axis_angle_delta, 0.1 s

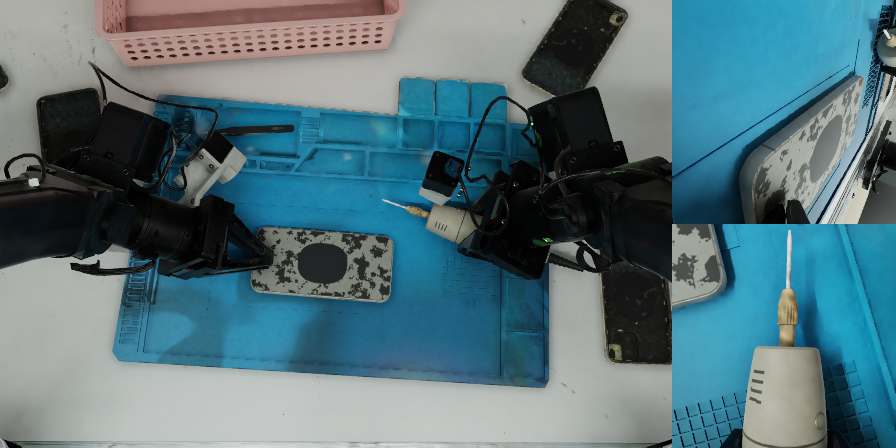R 271 -155 24, 16 44 -88, 93 -35 -1, 35. L 243 71 21, -10 -80 -59, -6 -58 81, 0. Camera -5 -6 859, 32 0 -95, 0 -100 0

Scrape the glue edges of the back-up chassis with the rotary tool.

right position: 0.0 0.1 0.0; rotation: 0.01 0.55 0.84 0.2; gripper: 0.0
left position: 0.3 0.4 -0.7; rotation: 0.90 -0.17 0.40 2.4
